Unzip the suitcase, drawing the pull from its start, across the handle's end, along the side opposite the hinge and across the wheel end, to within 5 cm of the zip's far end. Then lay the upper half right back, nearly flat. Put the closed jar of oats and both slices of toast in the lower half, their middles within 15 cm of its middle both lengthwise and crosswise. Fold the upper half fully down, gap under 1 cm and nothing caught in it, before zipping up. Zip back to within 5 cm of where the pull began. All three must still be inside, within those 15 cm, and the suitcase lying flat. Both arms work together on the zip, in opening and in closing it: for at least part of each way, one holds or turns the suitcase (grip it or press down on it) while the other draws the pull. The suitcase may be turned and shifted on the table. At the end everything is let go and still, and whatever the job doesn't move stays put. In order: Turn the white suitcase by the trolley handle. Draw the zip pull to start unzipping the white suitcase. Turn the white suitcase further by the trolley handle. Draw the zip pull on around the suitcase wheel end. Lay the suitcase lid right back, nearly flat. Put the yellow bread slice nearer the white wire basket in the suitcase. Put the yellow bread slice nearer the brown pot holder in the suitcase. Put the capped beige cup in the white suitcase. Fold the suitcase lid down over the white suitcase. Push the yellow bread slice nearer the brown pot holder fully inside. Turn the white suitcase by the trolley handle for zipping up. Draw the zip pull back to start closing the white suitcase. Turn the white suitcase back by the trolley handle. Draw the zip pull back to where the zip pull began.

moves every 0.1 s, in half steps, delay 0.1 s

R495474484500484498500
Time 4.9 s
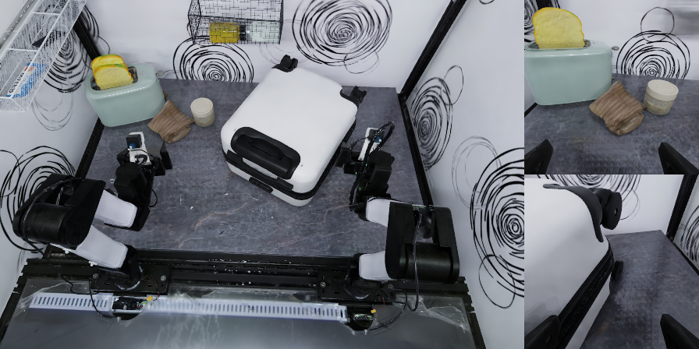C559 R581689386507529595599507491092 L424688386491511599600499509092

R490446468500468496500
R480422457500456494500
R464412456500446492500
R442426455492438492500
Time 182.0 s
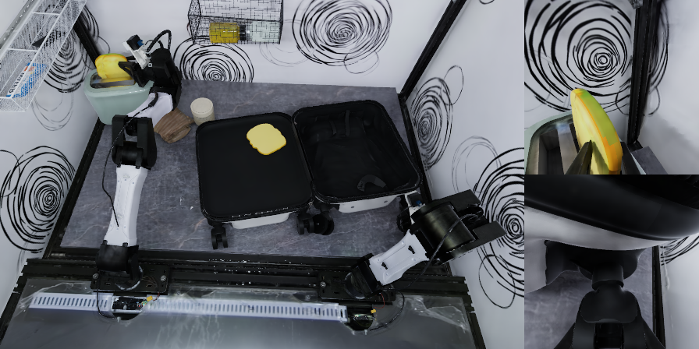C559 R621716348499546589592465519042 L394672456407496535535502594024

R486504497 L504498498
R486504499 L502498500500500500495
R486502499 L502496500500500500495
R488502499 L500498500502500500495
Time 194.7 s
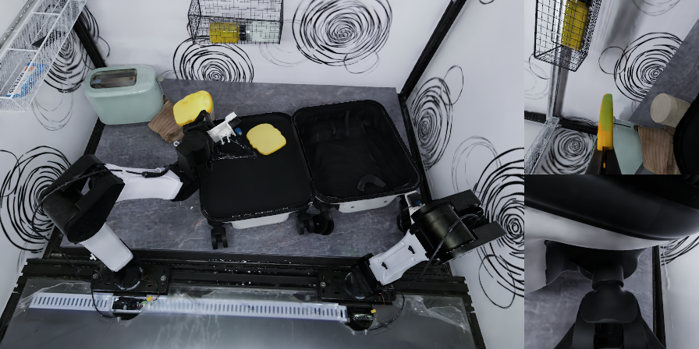C559 R621716348499546589592465519042 L469666397497503600532595499003

R486504497 L560504449489528523500
R488502499 L562508447485530525500
R488502499 L544502458489524519500
R488502499 L542502460487526521500
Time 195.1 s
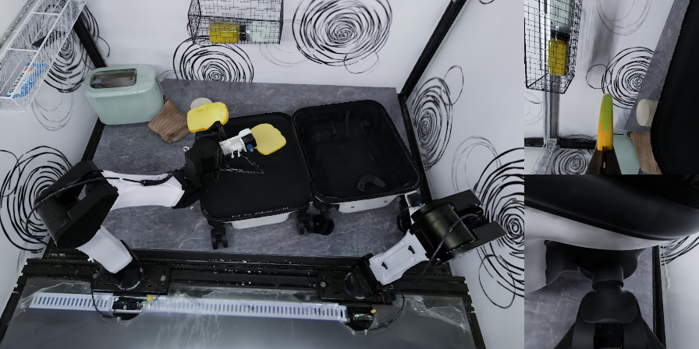C559 R621716348499546589592465519042 L479669390509511599520597488003

R488504497 L542504464485528523500
R488502499 L546504462481534527500
R486504499 L550500464479536527500
R488504497 L546506466479538525500
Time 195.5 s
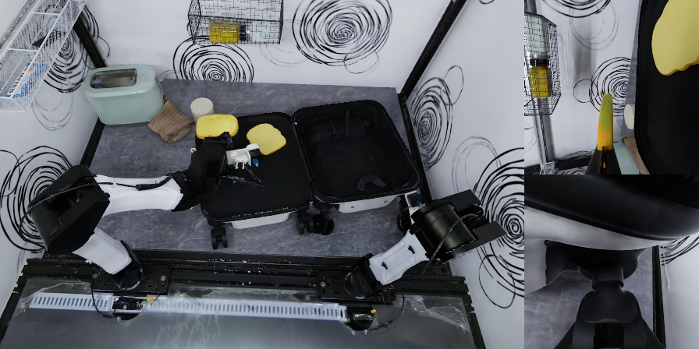C559 R621716348499546589592465519042 L485675385520524595503597475003

R488502499 L546516466479538527500
R488502499 L535536470485530519500
R488504497 L527542477491522512500
R488502499 L519528485496514504500
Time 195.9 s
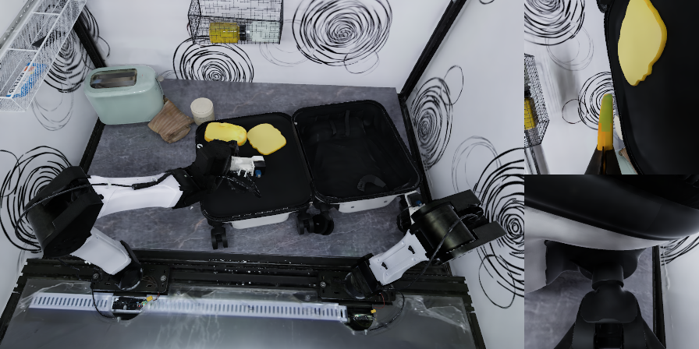C559 R621716348499546589592465519042 L490680381529537588486593466003

R488502499 L512534489498510502500
R486504497 L510526492502506496500
R486504497 L510516496504506494500
R488504499 L510512498506504492500
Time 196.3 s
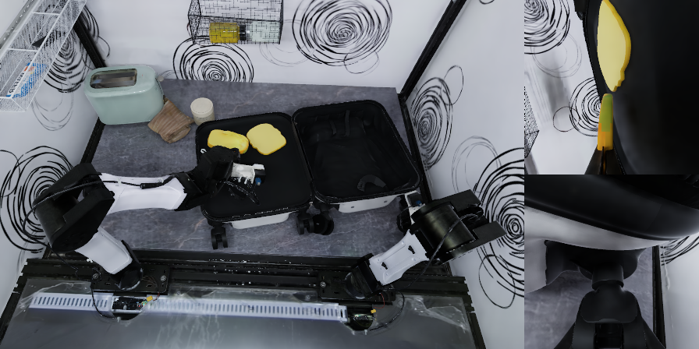C559 R621716348499546589592465519042 L490688380530542586481591463003

R488502499 L512502497506504492500
R488502499 L512500499506504492500
R488504497 L510496498506504492500
R488502499 L510498498506504492500
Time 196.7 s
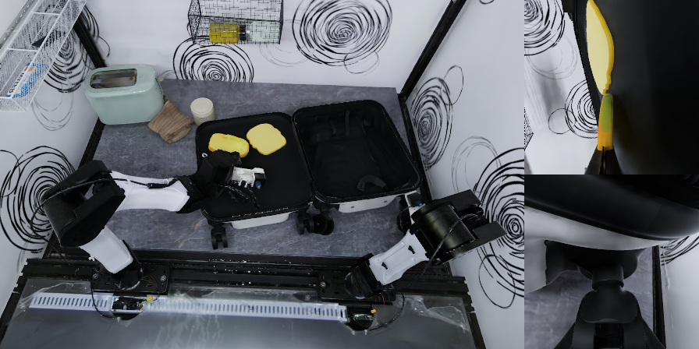C559 R621716348499546589592465519042 L490692380531541586481591463003

R488504499 L508500498506502492500
R486504497 L508502498506502494500
R488504497 L508500498504502494500
R488504499 L506498496504502494500
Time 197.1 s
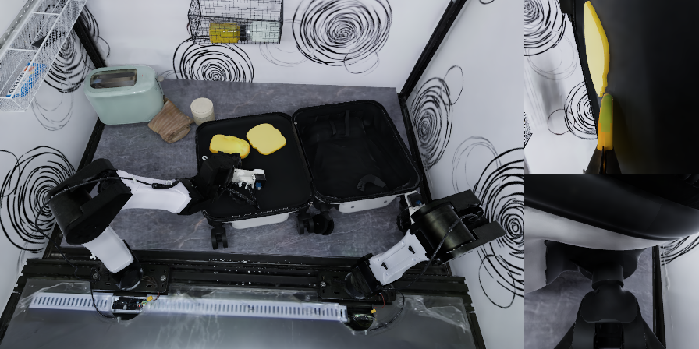C559 R621716348499546589592465519042 L491693380531540586482592464003

R488502499 L506496496
R486504497 L504496494
R488504497 L504494494
R488502499 L504494494
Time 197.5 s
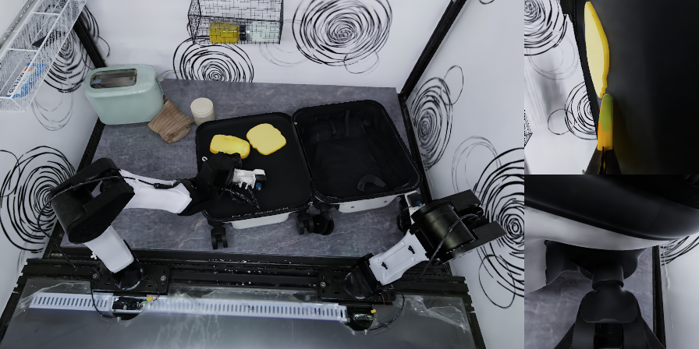C559 R621716348499546589592465519042 L491694380532539586483592465003

R488502499 L504494496
R486504497 L504494496
R488504497 L504496496
R488502499 L504494498
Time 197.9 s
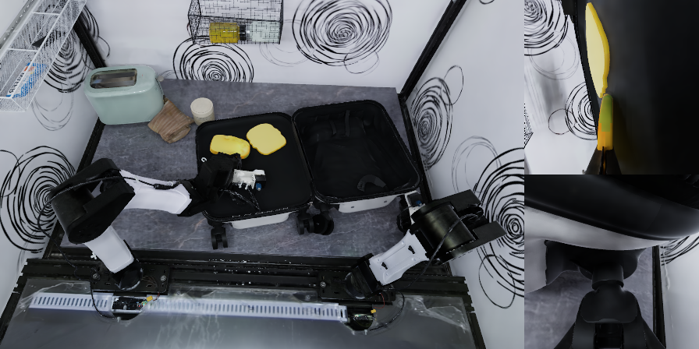C559 R621716348499546589592465519042 L491694380532538586484592465003

R488502499 L502496498
R486504499 L500496500
R488504497 L500496500
R488502499 L500496500
R488502499 L500496500
R488504497 L500496500
R488502499
R488502499
R486504497
R486504497
R488504497
R488502499
R488502499
R488504499 L498500500500500502519
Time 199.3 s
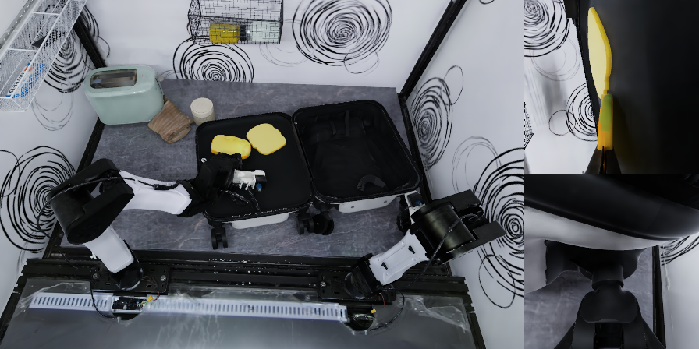C559 R621716348499546589592465519042 L492693379533538586484592465003

R488502499 L498500500500500502519
R488502499 L498500500500500502512
R488504499
R488502499
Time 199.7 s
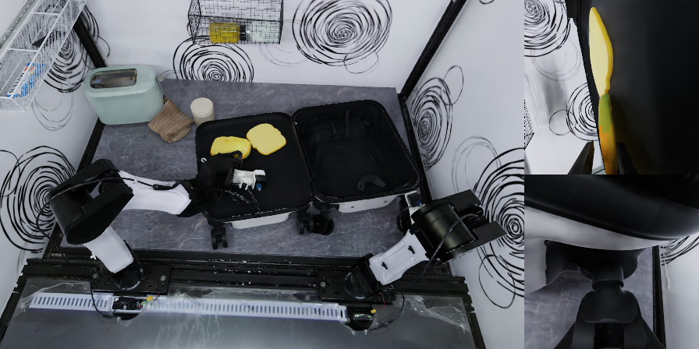C559 R621716348499546589592465519042 L492693379533538586484593465021

R488502497
R488504497 L493492486
R486504497 L489482473
R486504497 L484466457
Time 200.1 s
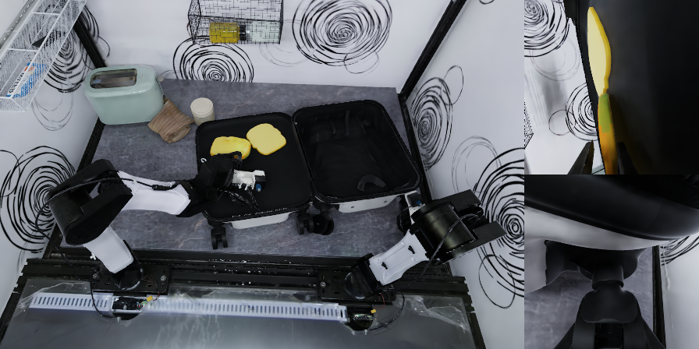C559 R621716348499546589592465519042 L491693378534538586484592465021

R488504499 L480458451
R488502499 L474448453498496500540
R488502499 L468444455496494502540
R488504497 L461448482484486497540
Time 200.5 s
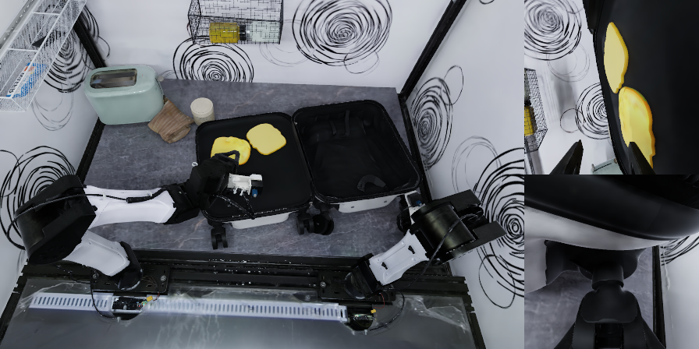C559 R621716348499546589592465519042 L490683370537536586485593468050

R488502499 L456450506473480489532
R488502499 L455462532465474482522
R488504499 L454476544461472478507
R488502499 L454494548457472474500
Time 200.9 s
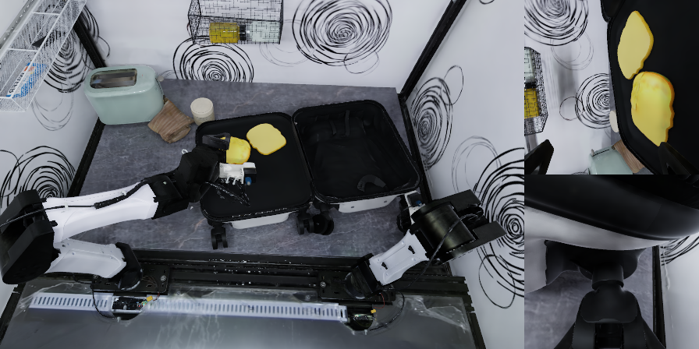C559 R621716348499546589592465519042 L484672371532540586496591459091

R488504497 L458502552457474472500
R488504497 L459510560457476472500
R488504497 L461518566457478472500
R486504497 L474520549465486478500
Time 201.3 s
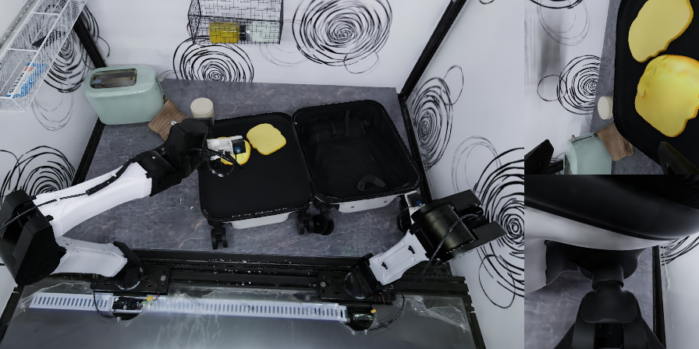C559 R621716348499546589592465519042 L475669381525551582515582444091

R486504497 L478520551469488479500
R488504499 L477518555471488479500
R488502499 L475514565471486479500
R488502499 L467516572473484479500
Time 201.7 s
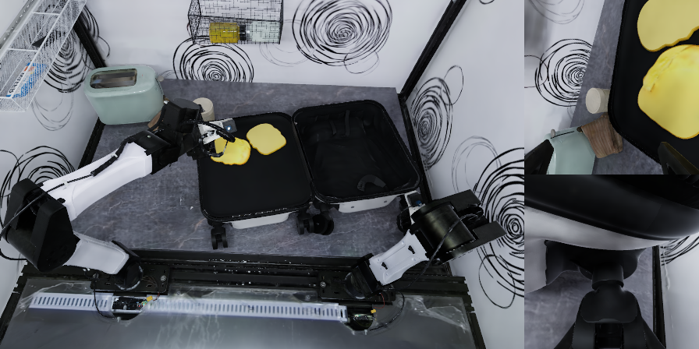C559 R621716348499546589592465519042 L469672390523560576529571435091

R488504499 L467518572473486479500
R488502499 L465522574471486479500
R488502499 L479520553477492483500
R488502497 L479522553477490481500
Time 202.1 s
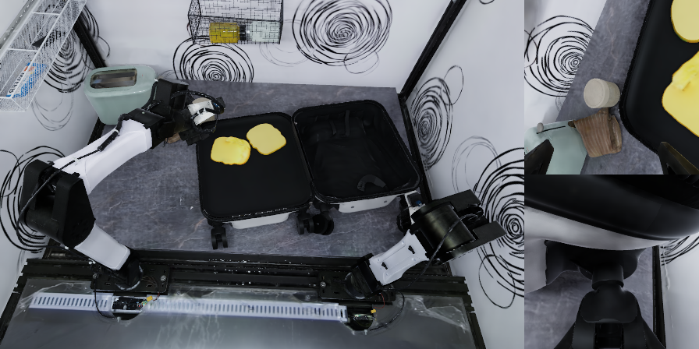C559 R621716348499546589592465519042 L462673402522567571541560431091

R488504497 L477528555473488479500
R486504497 L473528565473486479500
R486504497 L465538572469482477500
R488504499 L467546566465482474500
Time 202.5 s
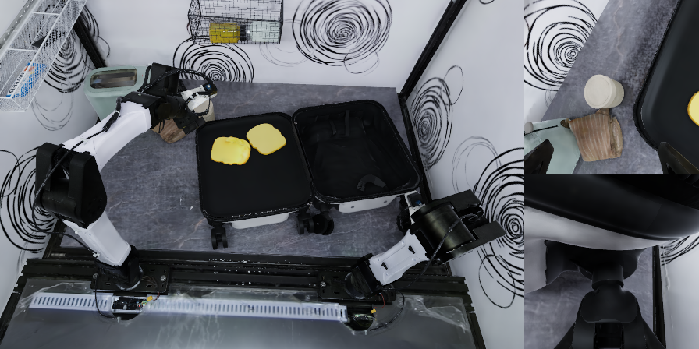C559 R621716348499546589592465519042 L457675412523572566552549429091

R488502499 L478542549471486477500
R488502499 L478552543467484476500
R488502499 L480560539463482472500
R488502499 L482570551460478468500
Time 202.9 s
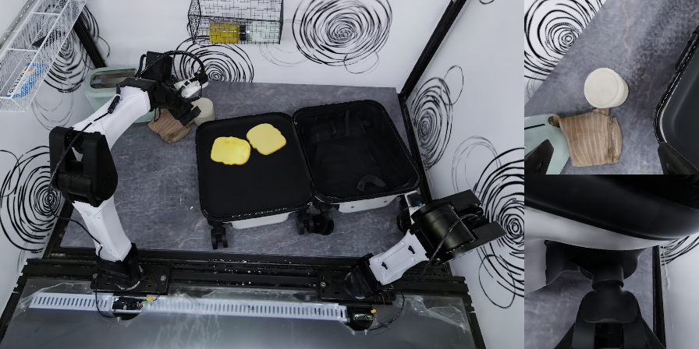C559 R621716348499546589592465519042 L452680421525577558562533429091

R488502499 L480580545459476470500
R488504497 L489570525465482476500
R488502499 L501560516471486481500
R488504499 L507550514479490487500
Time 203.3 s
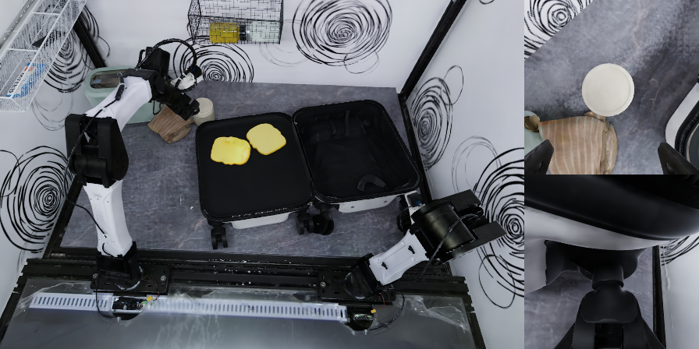C559 R621716348499546589592465519042 L449690428528583549573514433091

R488504497 L507546520483492489500
R488504497 L503550518486492491500
R486504497 L503548514486494493500
R488504497 L501542514488494493500
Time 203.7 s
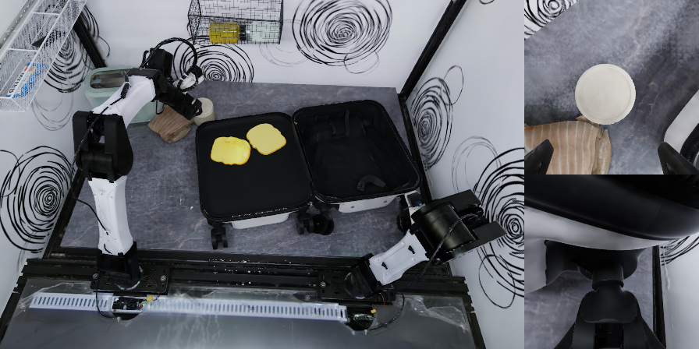C559 R621716348499546589592465519042 L450694430530584545576508436091

R488502499 L501534516490496494500
R488502499 L499534514490496494500
R488504497 L499536512490496494500
R488504497 L498538510490496494500
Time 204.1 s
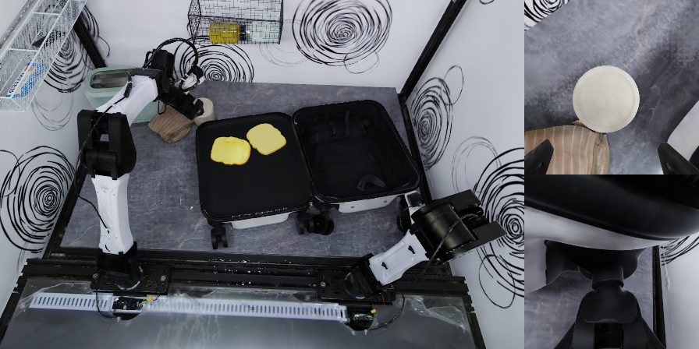C559 R621716348499546589592465519042 L450696432530585544578505437091

R488502499 L496534508490498494500
R486504497 L496528506492498496500
R488504497 L496524506494498496500
R488502499 L496522504494498496500
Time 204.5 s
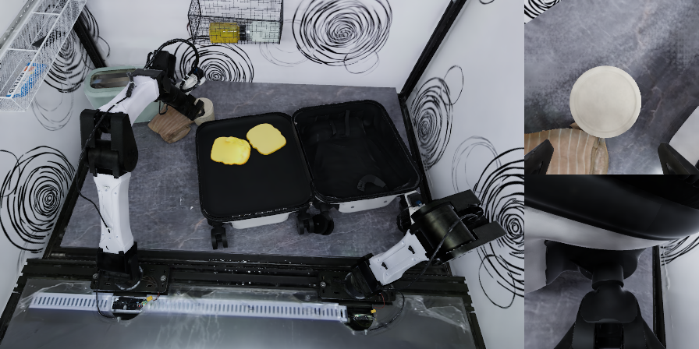C559 R621716348499546589592465519042 L451698433530585543578503438091

R488502499 L496522504494498496500
R488504497 L494522504494500496500
R488504499 L494520504
R488502499 L496516502
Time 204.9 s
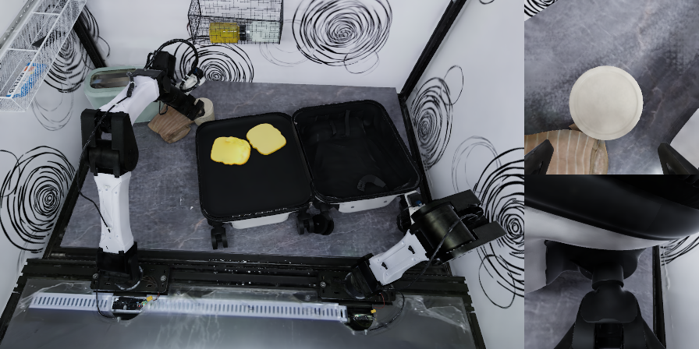C559 R621716348499546589592465519042 L450700433531585542579502438091

R488504497 L500506498
R488502499
R488502499 L502496500
R488504497 L502496500
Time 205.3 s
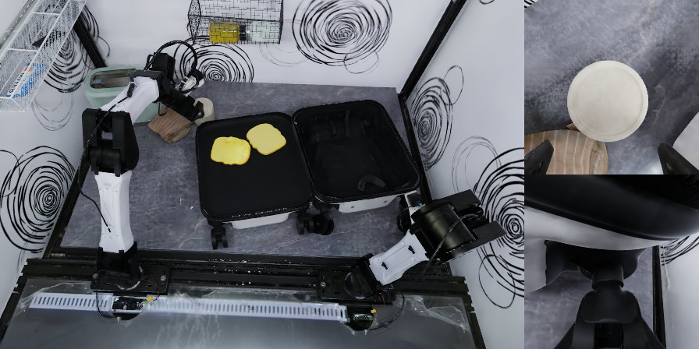C559 R621716348499546589592465519042 L450702433532586540579500438091

R488504497 L502496502
R488504497
R488504497
R486504497
R486504497
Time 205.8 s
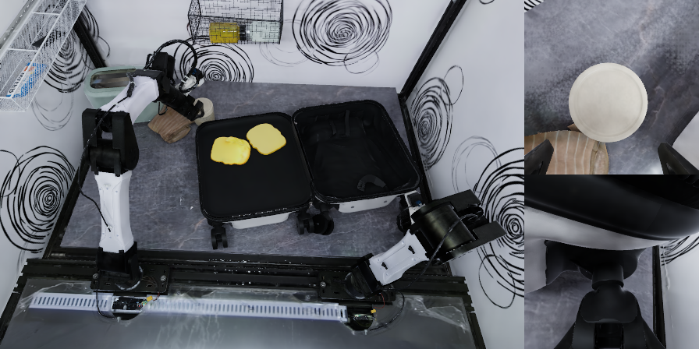C559 R621716348499546589592465519042 L450701433532586541579500438091

R488502499
R488502499 L509518514
R488502499 L519534527
R488502499 L515534525
R488502499 L519542521
R488502499 L521538519
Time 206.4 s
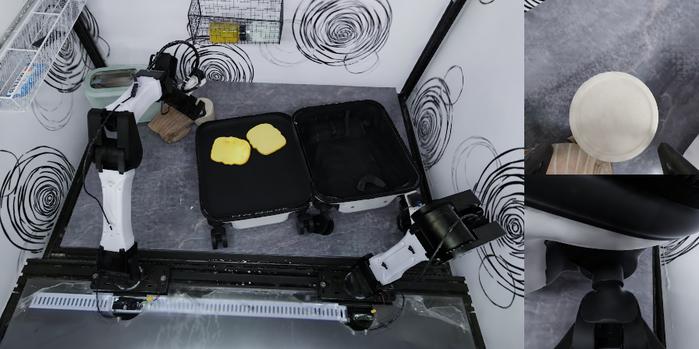C559 R621716348499546589592465519042 L451705436532586540579500438091

R488504497 L519522521
R488502499 L517524519
R488502499 L513522517
R488502499 L513522521
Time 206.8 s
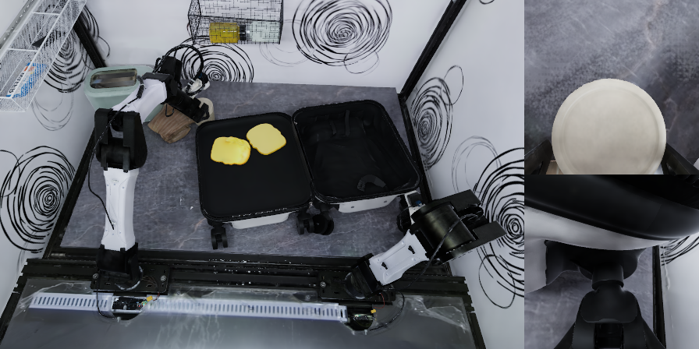C559 R621716348499546589592465519042 L453709438532586539578499438091

R488502499 L511518518
R488504497 L511518516
R488504497 L511516514
R488502499 L511516516
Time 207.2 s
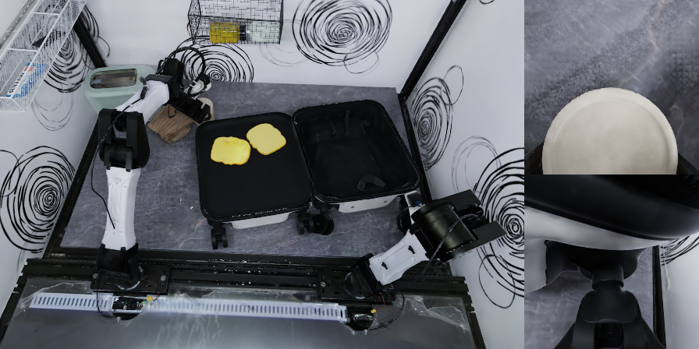C559 R621716348499546589592465519042 L454712440533586539578499438091

R488502499 L511520516
R488504499 L511520516
R488504497 L509516514
R486504497 L507510512
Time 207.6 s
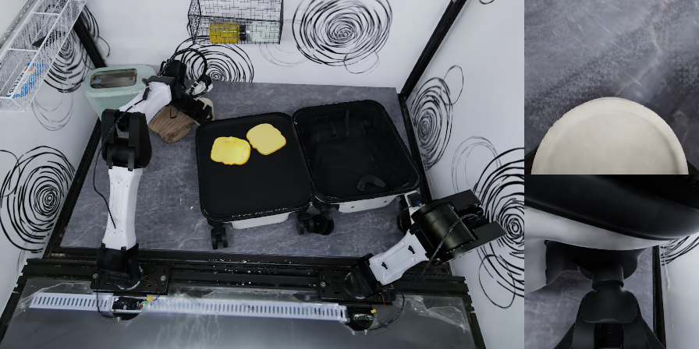C559 R621716348499546589592465519042 L455714441533586539578499438091

R488502499 L504506508
R488502499 L504504508
R488502499 L504504506502498504495
R488504497 L502506504502498502495
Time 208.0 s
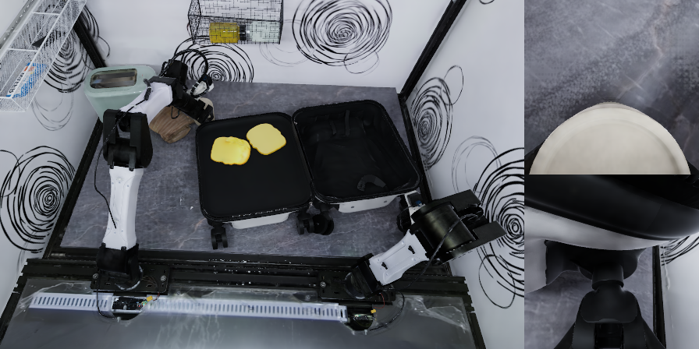C559 R621716348499546589592465519042 L456714442533586540578499438090

R488502499 L498504502500498502490
R488502499 L496502500500498502490
R488504497 L496504498498498502490
R488504497 L496504498498500500490
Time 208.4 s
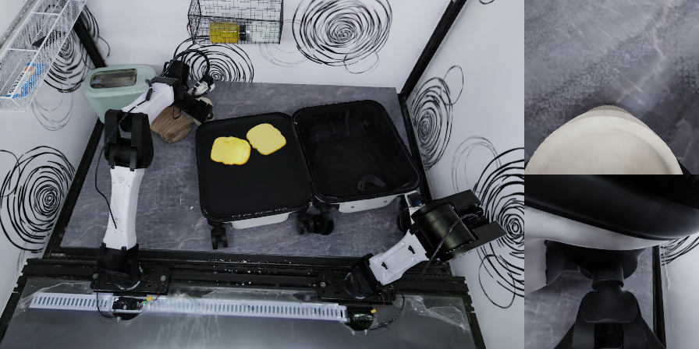C559 R621716348499546589592465519042 L456715442532585541579501438079

R488502499 L498502498498500500490
R488504499 L498502498498500500495
R488502499 L498502498498500500495
R488504497 L498502498498500500495
